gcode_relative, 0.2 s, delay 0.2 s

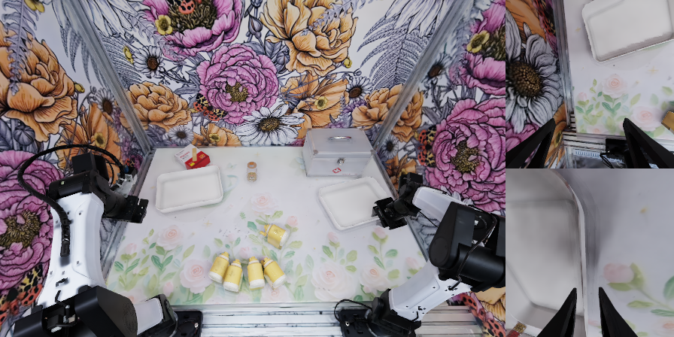R 320 -418 44, 21 6 -98, -94 -26 -21, 30. L 260 427 219, 31 14 -94, -6 -98 -17, 93. Camera -62 58 798, 65 -1 -76, -1 -100 0

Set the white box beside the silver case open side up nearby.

T1 G91 G1 X0.1 Y0.7 Z-0.3 A-0.1 B0.0 C-0.4 S0.0
T2 G91 G1 X0.0 Y0.0 Z0.0 A0.0 B0.0 C0.0 S93.0
